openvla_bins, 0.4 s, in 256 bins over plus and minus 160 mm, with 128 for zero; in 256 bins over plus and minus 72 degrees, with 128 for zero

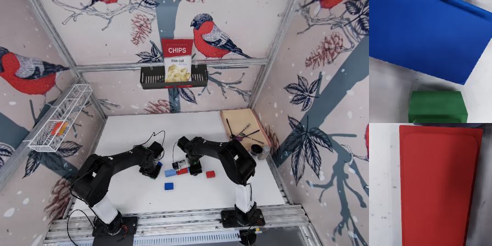R 53 269 903, 3 67 74, -23 -72 66, 73. L -181 301 873, 2 67 74, 96 20 -21, 31. Camera 871, -2 -66 -75

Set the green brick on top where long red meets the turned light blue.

129 110 106 128 128 128 212 128 120 120 128 128 128 57
